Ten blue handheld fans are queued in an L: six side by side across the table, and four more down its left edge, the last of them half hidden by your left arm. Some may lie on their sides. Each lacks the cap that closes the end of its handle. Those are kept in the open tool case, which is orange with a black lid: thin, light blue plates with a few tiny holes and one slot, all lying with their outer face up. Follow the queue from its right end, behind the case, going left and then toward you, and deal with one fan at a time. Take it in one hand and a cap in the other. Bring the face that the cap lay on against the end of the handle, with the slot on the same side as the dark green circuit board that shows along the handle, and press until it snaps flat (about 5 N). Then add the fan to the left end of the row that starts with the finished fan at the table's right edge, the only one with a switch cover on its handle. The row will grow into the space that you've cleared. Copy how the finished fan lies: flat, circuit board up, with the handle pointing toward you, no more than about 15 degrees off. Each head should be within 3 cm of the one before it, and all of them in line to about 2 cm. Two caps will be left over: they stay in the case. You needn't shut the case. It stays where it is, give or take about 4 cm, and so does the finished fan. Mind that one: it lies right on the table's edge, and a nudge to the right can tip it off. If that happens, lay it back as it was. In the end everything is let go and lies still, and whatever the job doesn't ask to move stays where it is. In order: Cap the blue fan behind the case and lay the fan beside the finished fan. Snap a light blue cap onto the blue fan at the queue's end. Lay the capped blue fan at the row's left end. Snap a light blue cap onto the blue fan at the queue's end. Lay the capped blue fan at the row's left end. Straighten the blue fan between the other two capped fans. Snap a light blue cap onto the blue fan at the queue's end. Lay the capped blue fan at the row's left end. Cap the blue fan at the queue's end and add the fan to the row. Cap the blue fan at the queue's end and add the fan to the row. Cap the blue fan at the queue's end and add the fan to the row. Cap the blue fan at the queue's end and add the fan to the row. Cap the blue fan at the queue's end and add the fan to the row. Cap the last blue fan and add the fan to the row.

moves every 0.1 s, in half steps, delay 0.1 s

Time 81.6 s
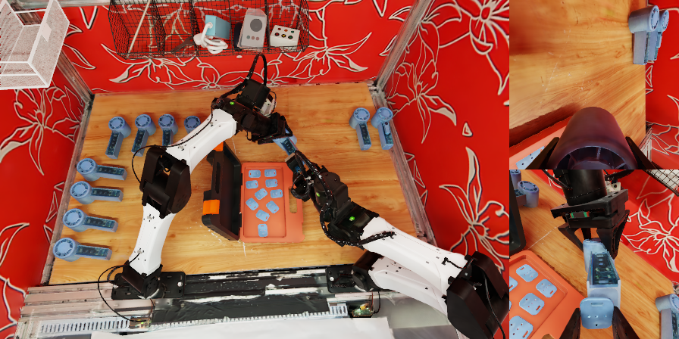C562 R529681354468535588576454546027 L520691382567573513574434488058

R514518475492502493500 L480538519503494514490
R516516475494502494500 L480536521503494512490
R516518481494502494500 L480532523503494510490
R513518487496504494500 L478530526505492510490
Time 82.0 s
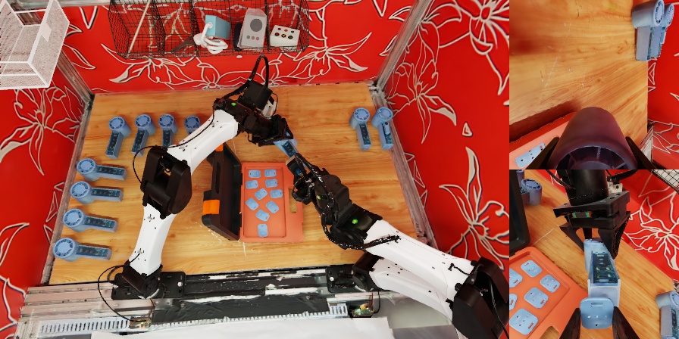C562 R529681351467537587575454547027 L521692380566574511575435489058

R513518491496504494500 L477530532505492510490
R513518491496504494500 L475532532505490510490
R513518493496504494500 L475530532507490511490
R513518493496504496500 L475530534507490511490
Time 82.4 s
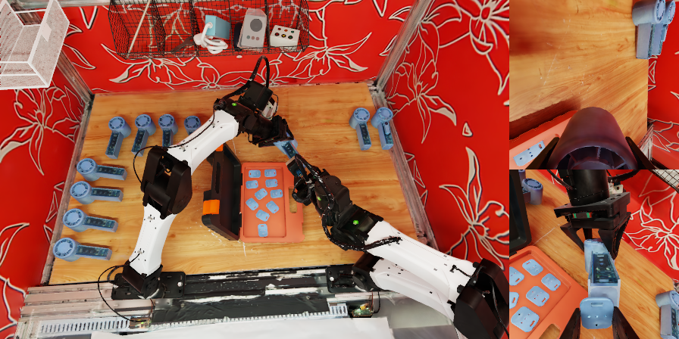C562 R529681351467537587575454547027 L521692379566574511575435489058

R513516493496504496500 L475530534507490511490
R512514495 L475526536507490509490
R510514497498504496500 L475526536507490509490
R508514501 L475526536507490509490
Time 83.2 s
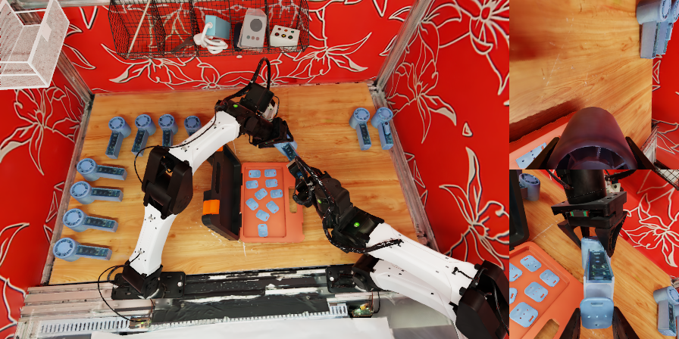C562 R531679350470534589577454543027 L519697380561578513579440488058

R493542489485492489490 L509472509501496488490
R491564485477488482504 L532428501504500476490
R491564483477488482500 L536420501504502474490
R493556483479490484500 L532424499504502476490
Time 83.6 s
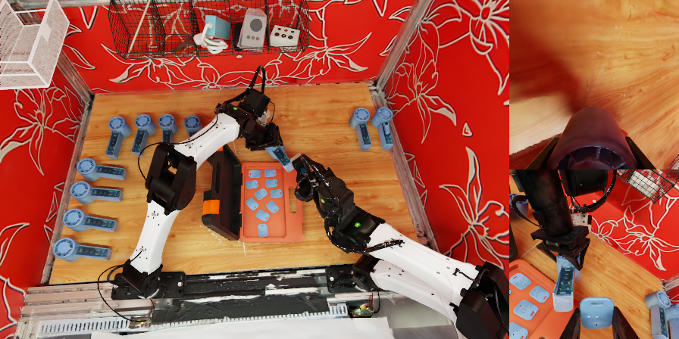C562 R531676352471528591580454539027 L514706383553584515585448491058

R499548484483492487500 L530428498504502478490
R501538488485494489500 L524442498503502482490
R503528490489496491500 L516466497503504488490
R504520494492500493500 L508494495
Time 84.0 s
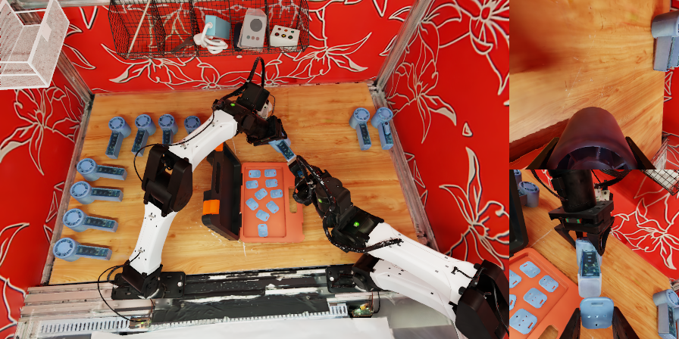C562 R530681350469535588576454546027 L517696384561578517580440490058

R504510498 L502514494
L498518496
L498518496
L496518498
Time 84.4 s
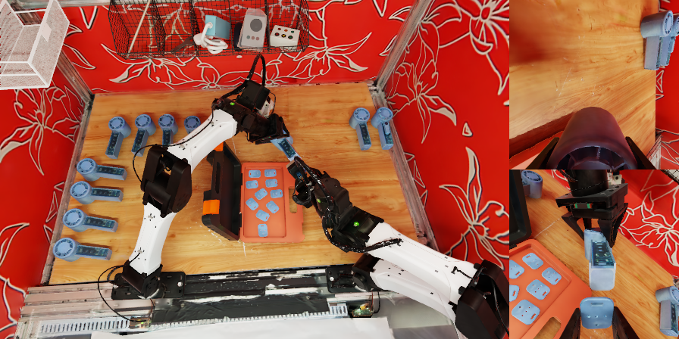C562 R530683349469539587575453548027 L518694384563576517578438489058

L496518498
L496518498
L496518498
R500496502 L496516498
L498514500
L498510502
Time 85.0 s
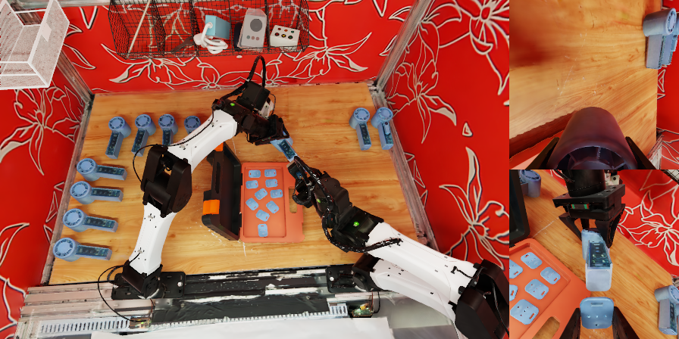C562 R530683350470539587575453547027 L518695383562577516578439489058

R500496500 L498508502
R500496500 L498508502
R500496500 L498508502
R500496500 L498508502
R498496500 L498508502
L498508502
L500506502
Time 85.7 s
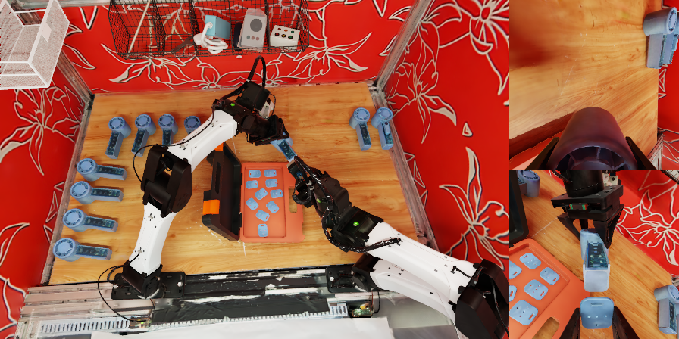C562 R531683350470539587575453546027 L518696383562577516578439489058

L500504502
hold
hold
L500496500
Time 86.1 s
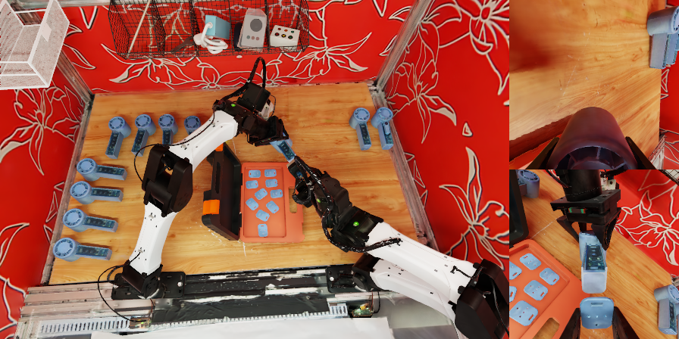C562 R531683350470538587575453546027 L518697383561577516579439489058

L500496500
R496498506498500500500 L500496500
R491500511494502500500
R487500515492504501500 L500496500
R487500515492504501500 L500496500
R491506513492504499500 L500496500
R495512512494502498500
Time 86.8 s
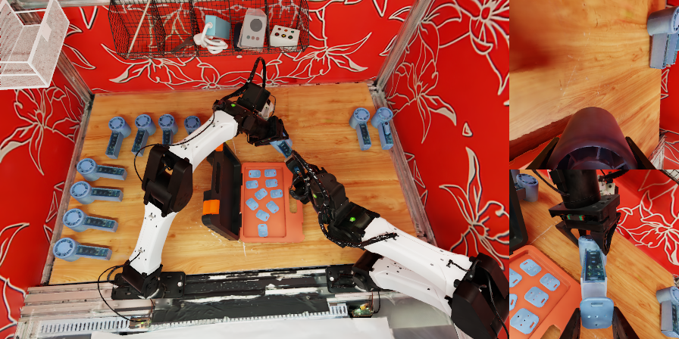C562 R529681352471539587577456546027 L518697383561577516579439489058

R497514512494502496500
R497512512
R497506510
R497500508
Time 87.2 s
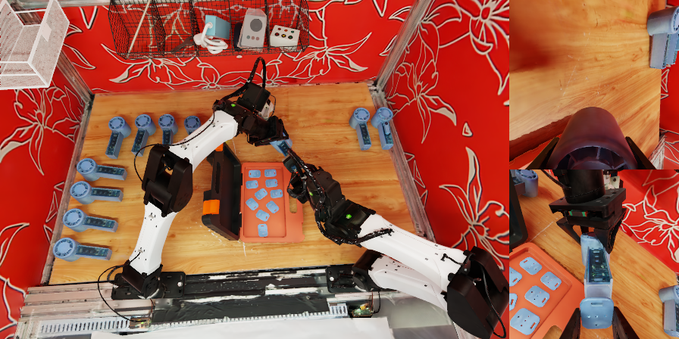C562 R528684353472542586576455547027 L518697383561577516579439489058

R498496506
R498498506
R498498506
R498498506
R498498504
hold
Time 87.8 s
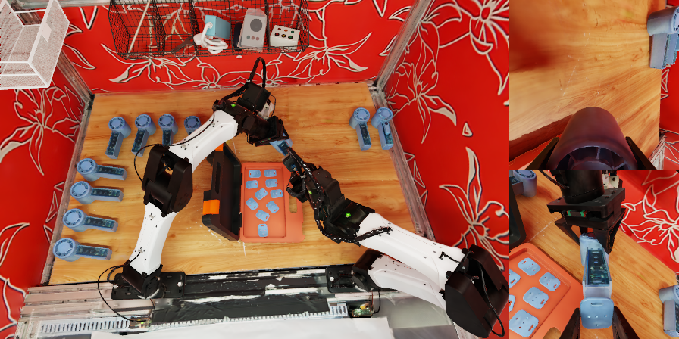C562 R528683354472542586577455546027 L518697383561577516579439489058

hold
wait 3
R498502504
R495504508
R493504513498500498500
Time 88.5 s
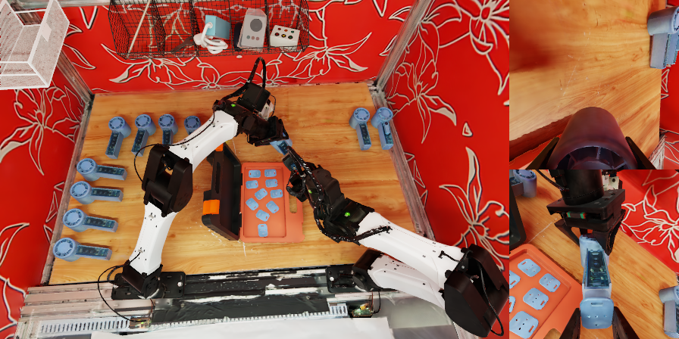C562 R528684354472542586577456547027 L518697383561577515579440489058

R493504515498502496500
R493500513
R497500508
L502496500
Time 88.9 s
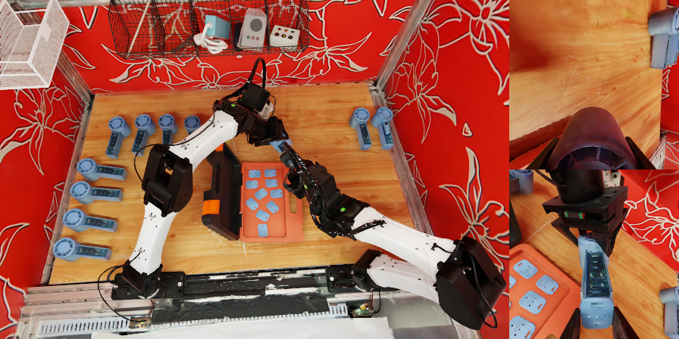C562 R527685356474544586576455546027 L517697383561578516579440490058

L502494500
L502494500
L502494500
L502494498
L502494500
L502494500
L502496500
L502496498
L502494498
L502496498
L502496498
R495506514500498502500 L502496498
R492514525500498504500 L502496500
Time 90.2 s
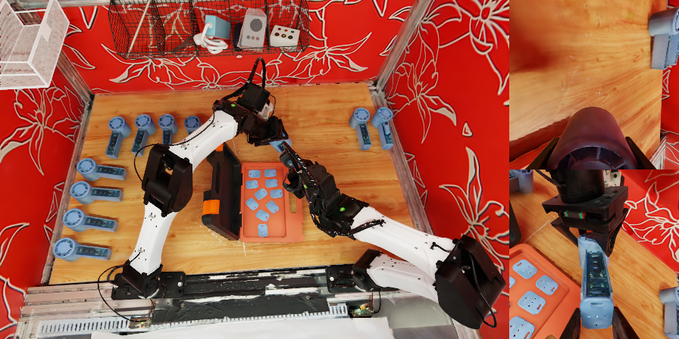C562 R527685357474544586576455546027 L517697384561578516579440490058

R487520535 L502496498
R487524539496500500500 L509498489
R487528537496498498500 L518498477494506498490
R489530539 L525496468492510495490
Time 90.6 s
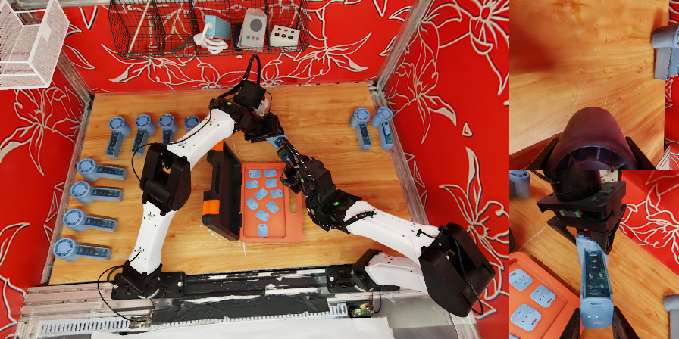C562 R525686362473542586577455546027 L514697388558578522581442491058

R489532539498496502500 L529496462490512495490
R489534541498494502500 L536496453487514493490
R496530528496496502500 L547494443485518491490
R501524516 L555494432481520486490
